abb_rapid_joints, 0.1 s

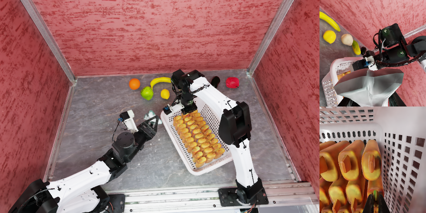R joints 29 129 121 -80 -1 -82, 385 -91 98, 1 2 -100, 94 35 1, 5. L joints -46 63 24 34 -12 -63, 276 63 223, 82 -56 -9, -21 -44 87, 41. Camera -107 44 890, 56 -1 -83, -5 -100 -2
T_ROB_R: MoveAbsJ [28.9,129.2,120.5,-80.4,-0.9,-81.5], vmax, fine, tool0;
T_ROB_R: g_MoveTo 4.9;
T_ROB_L: MoveAbsJ [-46.2,62.7,23.8,34.1,-12.0,-62.6], vmax, fine, tool0;
T_ROB_L: g_MoveTo 40.8;

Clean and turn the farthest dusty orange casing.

T_ROB_R: MoveAbsJ [28.9,129.7,120.8,-80.8,-0.9,-81.5], vmax, fine, tool0;
T_ROB_R: g_MoveTo 0.0;
T_ROB_L: g_MoveTo 30.6;
